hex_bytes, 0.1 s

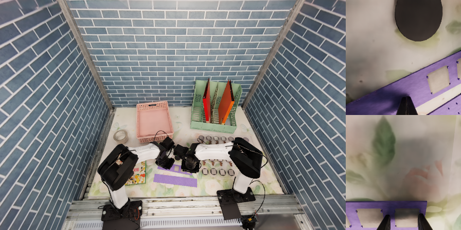R 109 876 320, 0 100 0, 98 0 -17, 32. L -16 876 339, 30 95 -5, 84 -28 -47, 0. Camera 891, 1 75 66, 100 -1 0

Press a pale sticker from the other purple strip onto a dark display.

8037FC800800800800BF2800800800800800800FFF
